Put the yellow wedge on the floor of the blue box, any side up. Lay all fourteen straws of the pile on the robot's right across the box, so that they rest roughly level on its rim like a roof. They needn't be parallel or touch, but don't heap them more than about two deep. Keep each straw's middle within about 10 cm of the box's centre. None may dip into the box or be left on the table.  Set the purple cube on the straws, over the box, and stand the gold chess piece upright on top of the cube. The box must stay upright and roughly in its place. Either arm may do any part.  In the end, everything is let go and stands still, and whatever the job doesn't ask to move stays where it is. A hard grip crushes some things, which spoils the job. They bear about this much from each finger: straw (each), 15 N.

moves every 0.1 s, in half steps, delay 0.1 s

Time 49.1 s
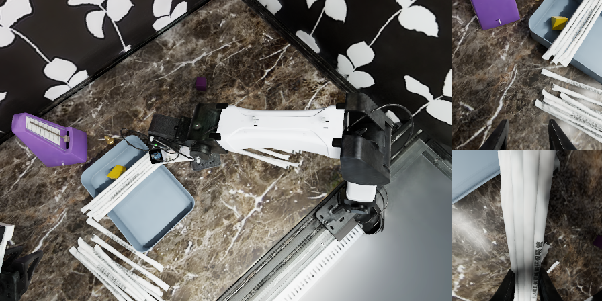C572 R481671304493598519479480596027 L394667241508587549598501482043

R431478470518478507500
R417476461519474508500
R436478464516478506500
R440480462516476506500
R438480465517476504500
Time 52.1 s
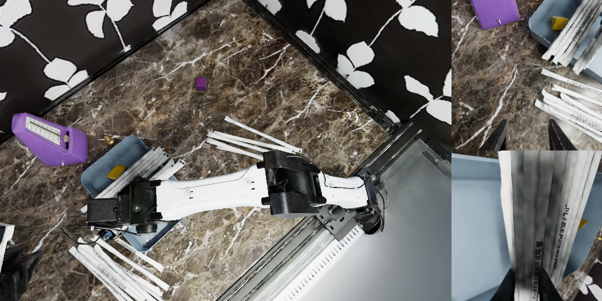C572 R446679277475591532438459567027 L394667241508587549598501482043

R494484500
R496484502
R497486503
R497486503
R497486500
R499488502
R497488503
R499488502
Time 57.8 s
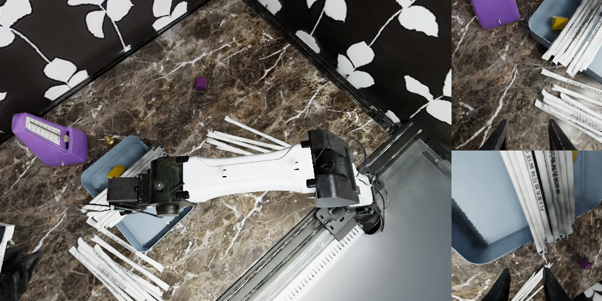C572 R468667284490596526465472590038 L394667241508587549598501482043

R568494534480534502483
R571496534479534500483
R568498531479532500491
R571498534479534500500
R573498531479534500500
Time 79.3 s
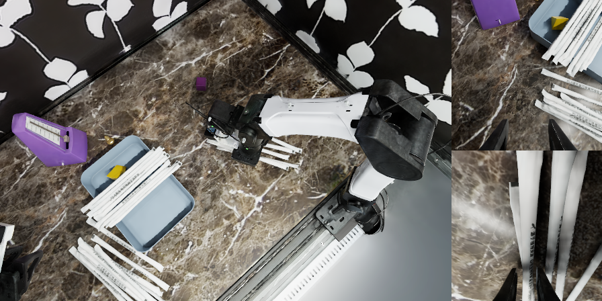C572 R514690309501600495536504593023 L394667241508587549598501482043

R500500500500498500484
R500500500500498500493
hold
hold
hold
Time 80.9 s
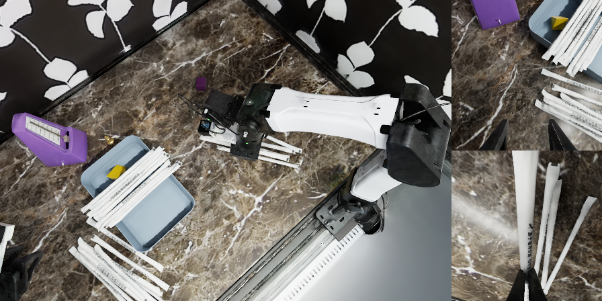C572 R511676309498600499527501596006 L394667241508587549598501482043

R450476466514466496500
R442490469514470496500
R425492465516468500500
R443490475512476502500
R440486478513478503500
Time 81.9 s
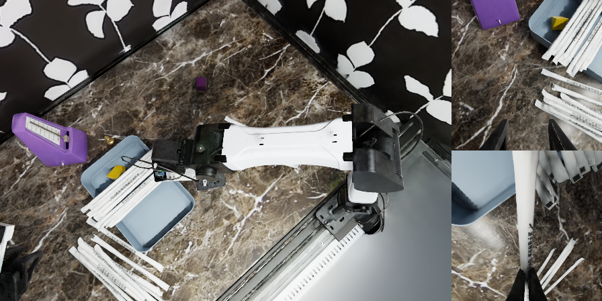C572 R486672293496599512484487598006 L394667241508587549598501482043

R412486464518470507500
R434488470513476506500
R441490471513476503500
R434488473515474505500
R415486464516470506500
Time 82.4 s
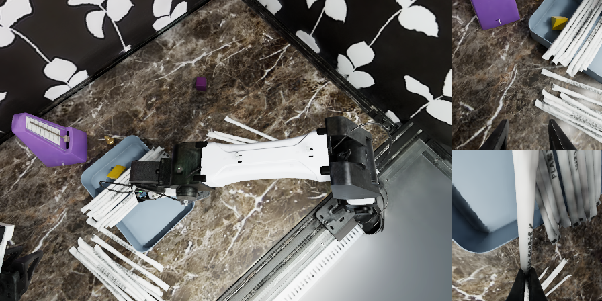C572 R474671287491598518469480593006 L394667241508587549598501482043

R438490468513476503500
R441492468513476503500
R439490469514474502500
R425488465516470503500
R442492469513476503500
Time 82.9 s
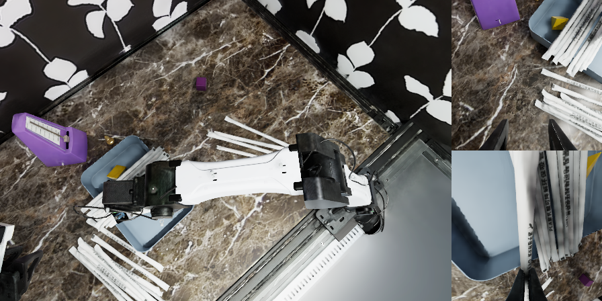C572 R460671280485596522455473585006 L394667241508587549598501482043

R455502472513476500500
R466506479513478500500
R460508479512478502500
R463508479510480503500
R466502481509484505500
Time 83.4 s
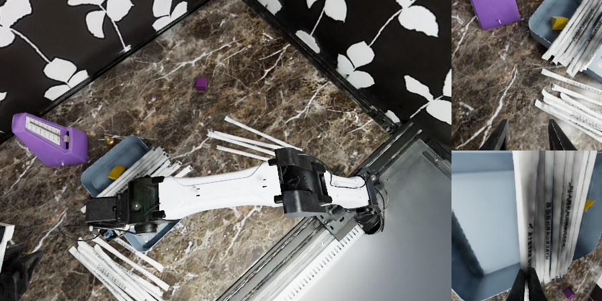C572 R452673275483595525444470577006 L394667241508587549598501482043

R473502488508488506500
R478502492505492507500
R482508493505494507500
R488514492505494504500
R491520492505494504500
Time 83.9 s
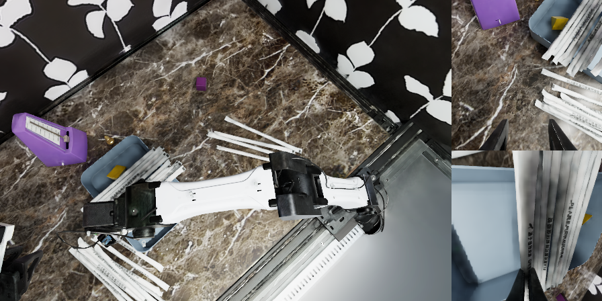C572 R449675274480594526438467571006 L394667241508587549598501482043

R491516492505494504500
R488508492503496505500
R488498492503496505500
R488494492502498507500
R491496492503498505500
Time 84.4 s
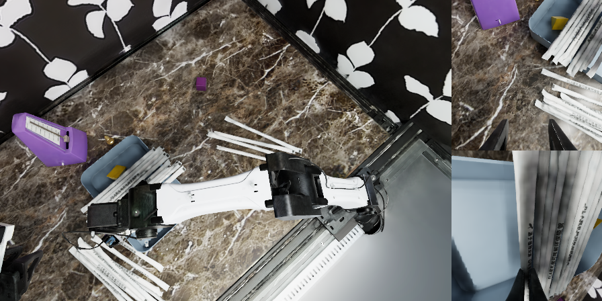C572 R449678274480594527436467570006 L394667241508587549598501482043

R494496492
R492492494
R494494492
R497494495
R497494497
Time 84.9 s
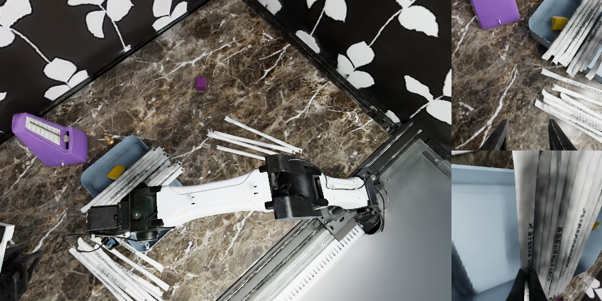C572 R449679273479594528436465569006 L394667241508587549598501482043

R499496502
R499496502
R500496500
hold
R500496500
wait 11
R500496500500500500511
R500498500500500500511
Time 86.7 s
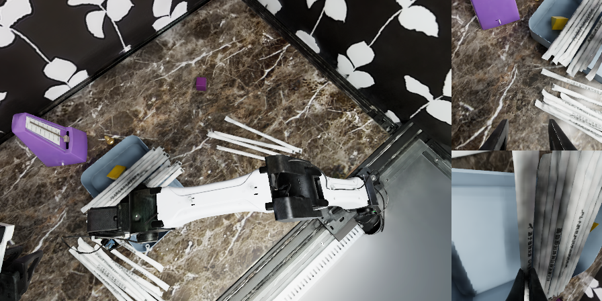C572 R448678272478593528436465568008 L394667241508587549598501482043

R500498500500500500507
hold
hold
hold
R505478494
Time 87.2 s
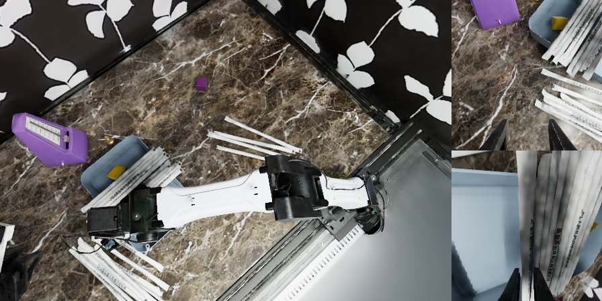C572 R448678272478593528436465568017 L394667241508587549598501482043

R510460488
R522432493494514500500
R528408498489528501500
R548422520483538501500
R570450538481542497500
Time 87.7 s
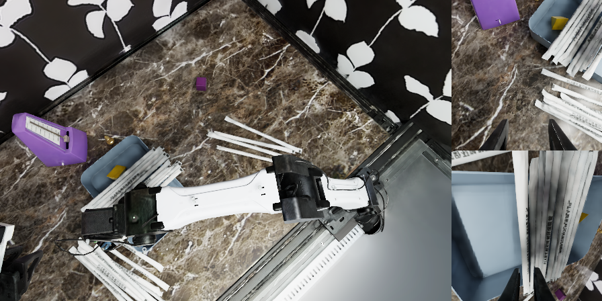C572 R450670272479594527440466572017 L394667241508587549598501482043

R581484543482538493500
R581504553482538490540
R575516554482538493540
R573516549481536494540
R569510548483536499534
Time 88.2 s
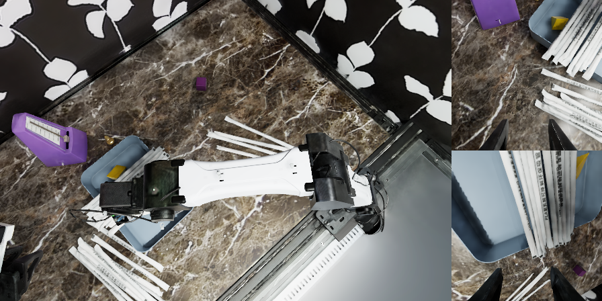C572 R466665281489597523457474586060 L394667241508587549598501482043

R565504547482536503525
R562506548482536503509
R564508549480536502500
R564510549482536500500
R565512544482534500500
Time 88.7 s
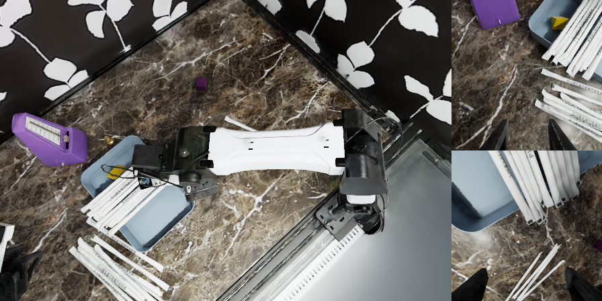C572 R481665293495598517477482596089 L394667241508587549598501482043

R567512544482534500500
R567510544482534500500
R567510544482534500500
R567510544483534499500
R569512543481534497500
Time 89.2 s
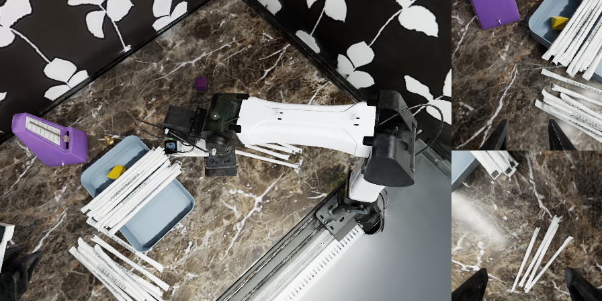C572 R495665304499600510498490599089 L394667241508587549598501482043

R566512540481532497500
R547512522486522498500
R542512515486518498500
R539512512486516498500
R541512514484518497500
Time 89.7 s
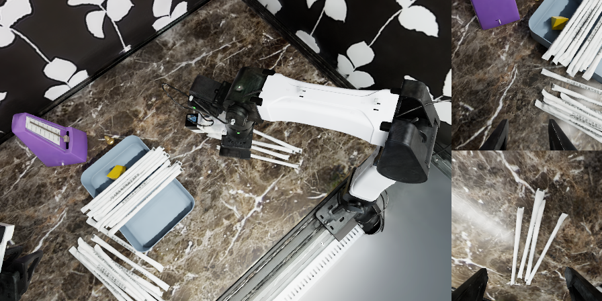C572 R505666313500600505514495599089 L394667241508587549598501482043

R541510517487516497500
R533510507488512495500
R528510501488508495500
R524510499490508497500
R526510501490508497500
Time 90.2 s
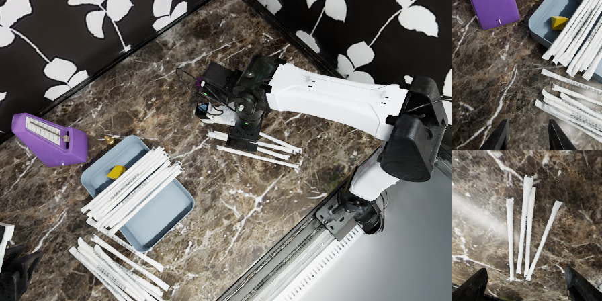C572 R511666317500600501523499597089 L394667241508587549598501482043

R526510501490508497500
R526510501488508498500
R524510499488508498500
R520510496490504497500
R514508493491502498500
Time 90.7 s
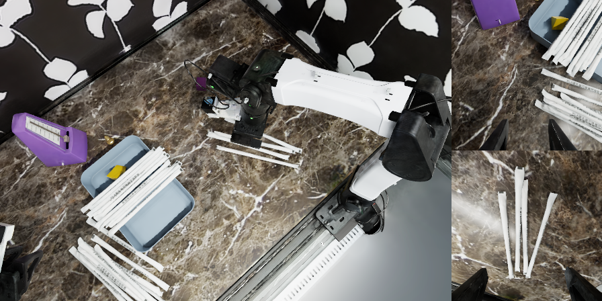C572 R514666319500600499528501596089 L394667241508587549598501482043

R511508491491500498500
R509508492491500498500
R509508492493500496500
R509508492493502496500
R509508492494502498500
R507508495
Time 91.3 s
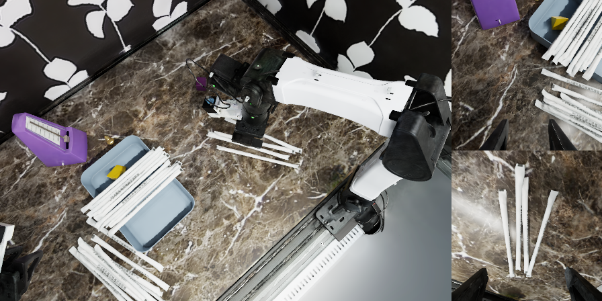C572 R515667319501600497529503596090 L394667241508587549598501482043

R505506497
hold
hold
hold
R504520498
R508540497
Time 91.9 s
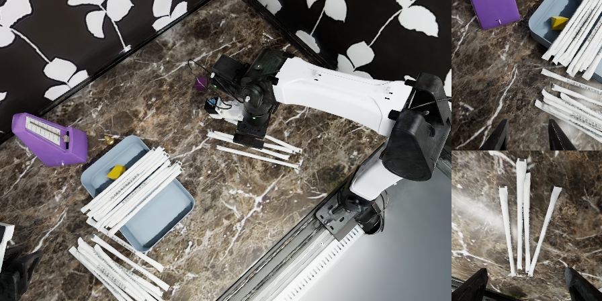C572 R516668318502600495529504596090 L394667241508587549598501482043

R512564495
R506568502
R496560507505498507500
R486550514507498511500
R480544514507498511500
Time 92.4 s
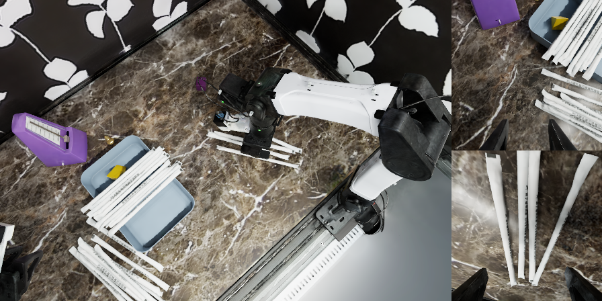C572 R521680315506600492529506595090 L394667241508587549598501482043

R483542514506500508500
R485538511503500505500
R487532510
R489530509
R491528508
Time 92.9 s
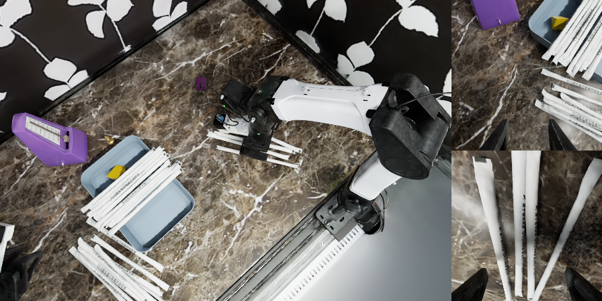C572 R520686316502600494529505596090 L394667241508587549598501482043

R492530506
R495532503
R495532503
R495524503
R493518505
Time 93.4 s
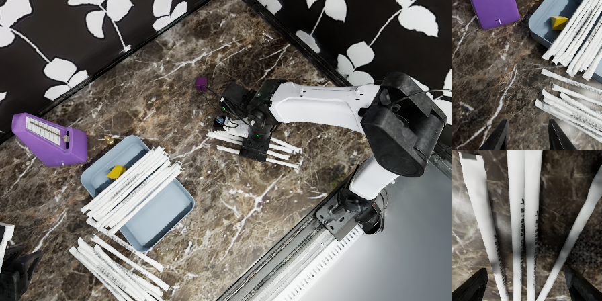C572 R520689316502600495529505596090 L394667241508587549598501482043

R493514505
R495512503
R496512502
R496512502
R497510503
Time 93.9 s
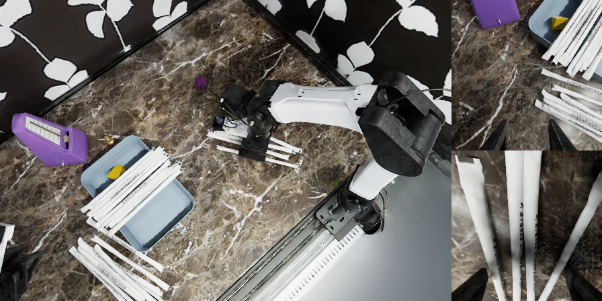C572 R520690317501600495529504596090 L394667241508587549598501482043

R497506503
hold
hold
hold
R499500502502500501460
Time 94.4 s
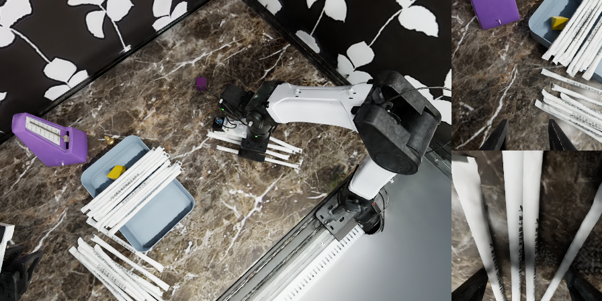C572 R520691317502600495529505596090 L394667241508587549598501482043

R499500502502500501460
R500500500500500500460
R501500498500500500475
R503500497500500500483
hold
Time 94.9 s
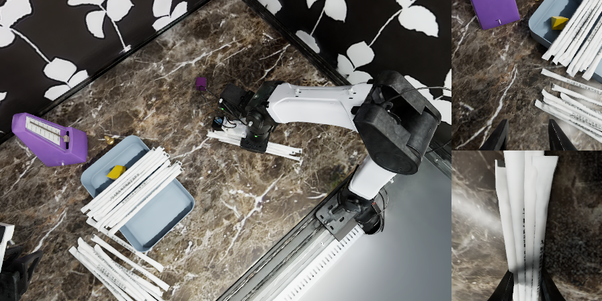C572 R519691317501600495529504596029 L394667241508587549598501482043

hold
hold
hold
hold
hold
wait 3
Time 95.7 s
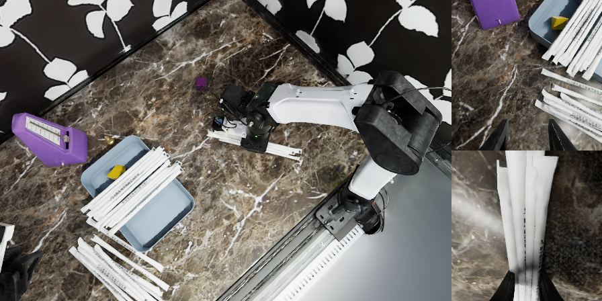C572 R519691317501600495529504596027 L394667241508587549598501482043

R503478500
R503454500
R501410498504486498500
R492370503510474503500
R461364493519462508500
R444382473520454507500
R435430453518454500500
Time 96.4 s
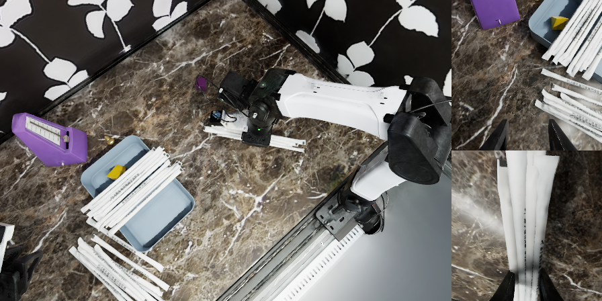C572 R518678317500600498522502598027 L394667241508587549598501482043

R435464450515462497500
R433482459514470499500
R425490462516472500500
R418490464516474503500
R412486464516474506500
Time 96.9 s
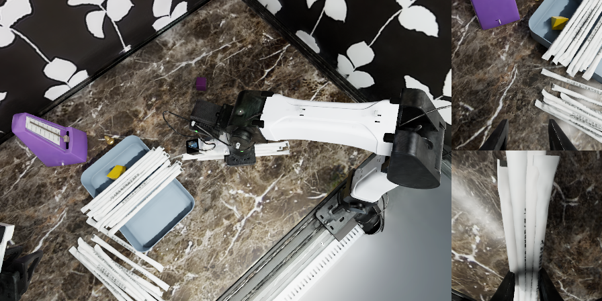C572 R503671303499600505492495600027 L394667241508587549598501482043

R409484465516476509500
R408484463516476509500
R407486461516474509500
R406486459516474509500
R407488461516474509500
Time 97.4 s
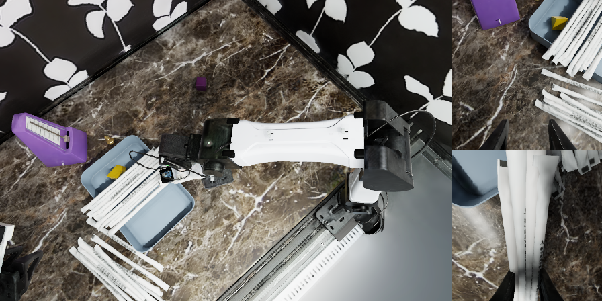C572 R488670292496599510475489596027 L394667241508587549598501482043

R407486461518474507500
R412488459518472507500
R413488457516472506500
R414488456516472506500
R414488456516472506500
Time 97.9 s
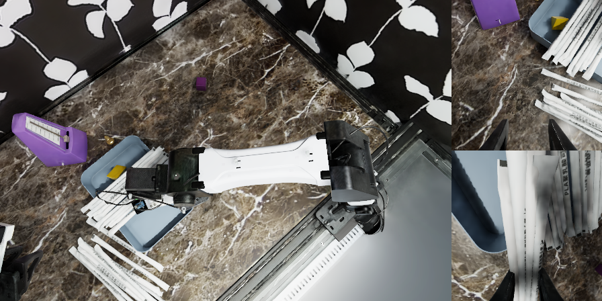C572 R474670283491598515460482590027 L394667241508587549598501482043

R414490456517470504500
R423492458516472503500
R444492473513480503500
R459502481513480503500
R465506486513482503500
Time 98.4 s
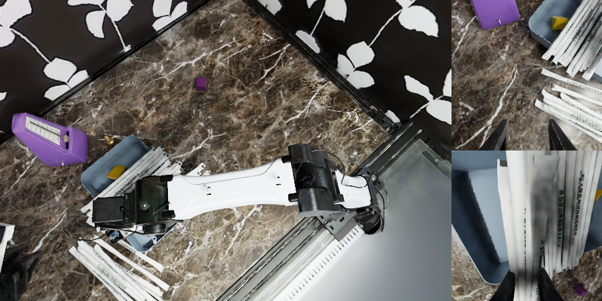C572 R458670272486597519445476580027 L394667241508587549598501482043

R457508482513482503500
R456510481512482505500
R465504486510486506500
R477504493509490505500
R476504498506492508500
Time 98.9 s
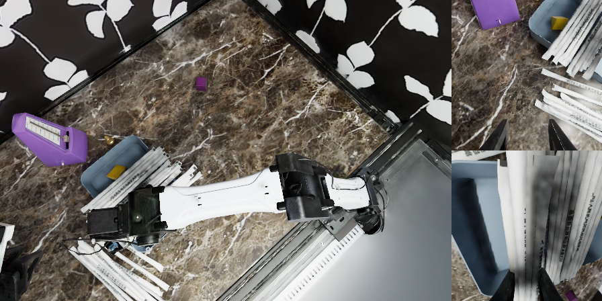C572 R455674269486597521438474574027 L394667241508587549598501482043

R477510499506494508500
R480516499506494508500
R483516499508494506500
R480510499506496508500
R479498497505496510500
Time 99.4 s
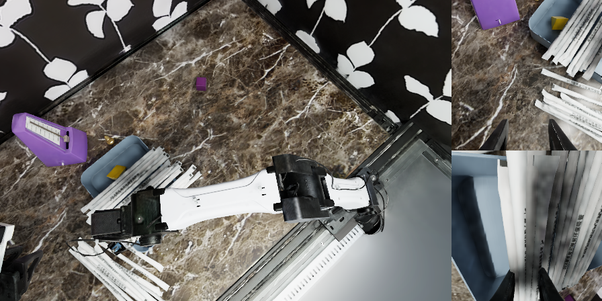C572 R455677269485596522436474572027 L394667241508587549598501482043

R479494497505496510500
R481494497505498507500
R481492497505498507500
R481490497505498507500
R483490496505498507500
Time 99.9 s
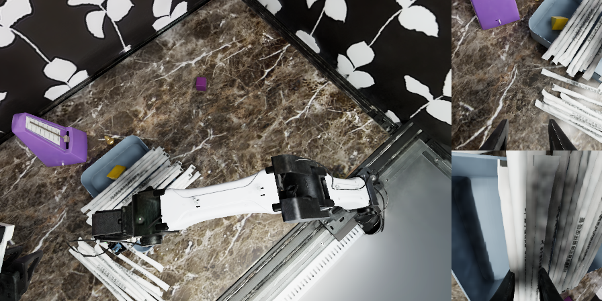C572 R454678269485596523435473571027 L394667241508587549598501482043

R484492497502498507500
R488498498
R494502500
hold
hold
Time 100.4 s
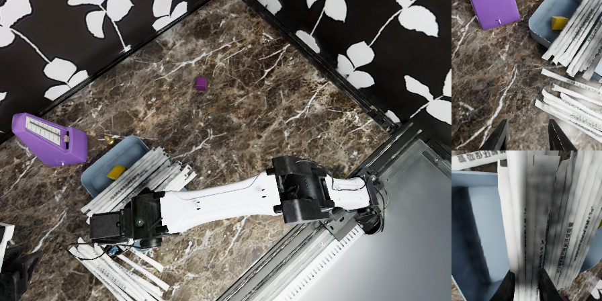C572 R452676269481595524436469570027 L394667241508587549598501482043

hold
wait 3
R497504497
R494508495
R494508495
R498504496
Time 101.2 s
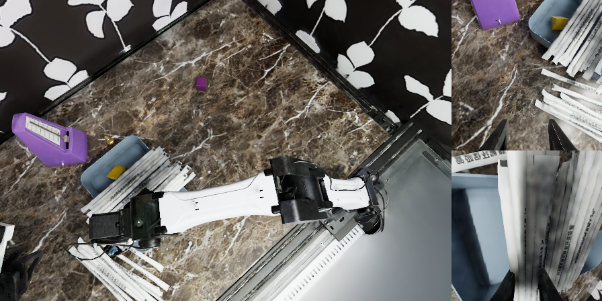C572 R452677269481595524436469570027 L394667241508587549598501482043

R500500497
R500496497
R500496497
R500496497
R500496497
R500496497
R500496497
R501498496
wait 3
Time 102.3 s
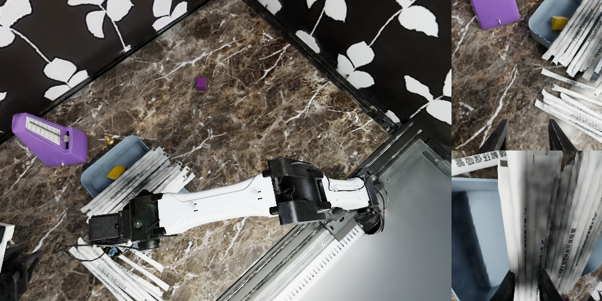C572 R451678268481595524435469570027 L394667241508587549598501482043

hold
hold
R502500501500502500511
R502500501500502500511
R502498501500502500507
hold
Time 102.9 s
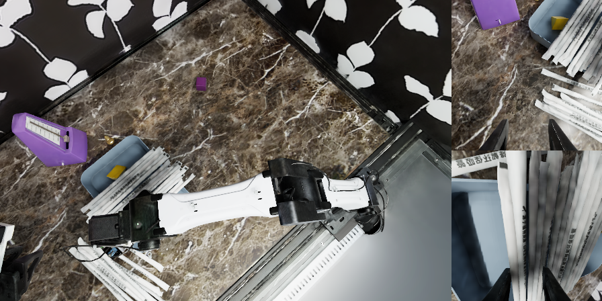C572 R451678268481595524435469570037 L394667241508587549598501482043

hold
hold
R505480497
R511462491
R518432507493510505500
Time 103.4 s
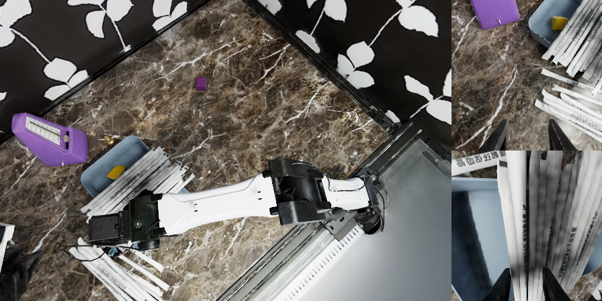C572 R452677268482595524436470570037 L394667241508587549598501482043

R523410525487520510500
R530422554482524511500
R530438576481524516500
R532466595483524514500
R521490568487516510500
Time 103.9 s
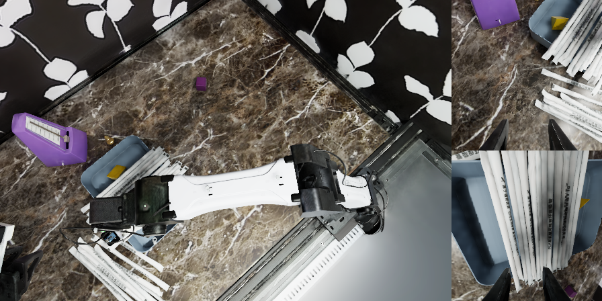C572 R457667275481596521445472579037 L394667241508587549598501482043

R510498559485514511515
R510498559486512514515
R517492570484514515508
R510480559486510517500
R507478566487510518500
